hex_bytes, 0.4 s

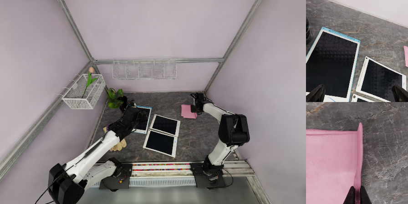R 392 720 497, 23 86 45, 97 -19 -12, 9. L -97 589 357, 21 62 75, 94 -34 3, 90. Camera 793, 0 77 63, 100 0 0

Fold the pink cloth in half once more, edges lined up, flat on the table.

87158B73E6DB80C759FFF800800800800800800000
